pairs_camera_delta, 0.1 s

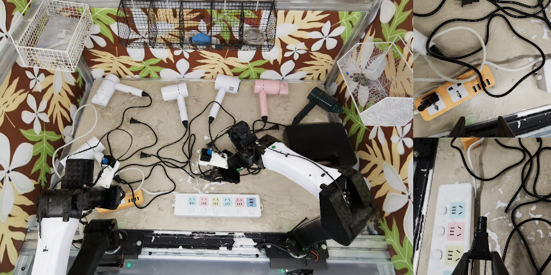R 25 131 834, -64 48 60, 3 -76 65, 24. L -279 178 779, 22 16 96, 97 8 -23, 35. Camera 898, -1 -52 -86

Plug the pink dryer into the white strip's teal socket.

R: position x=-35 y=-5 z=-22 rotation rx=-2.3 ry=-13.6 rz=-4.8 grip=-24 | L: position x=+32 y=-7 z=-6 rotation rx=+8.9 ry=+8.5 rz=+4.2 grip=+1
